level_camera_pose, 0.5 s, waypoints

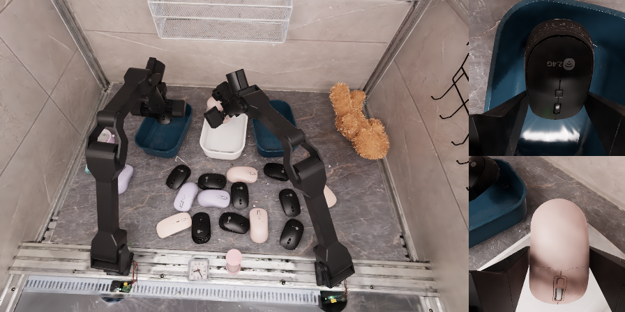R -42 716 642, -49 71 50, 72 1 70, 54. L -253 743 627, 2 97 24, 100 -1 -5, 54. Camera 821, 1 85 52, 100 -2 0
R490679411451571550572501570054 L437686407502597524600499495054

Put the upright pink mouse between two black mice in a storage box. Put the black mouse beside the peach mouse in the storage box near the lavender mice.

R490687411451571551572500570039 L437693407502597525600499495040
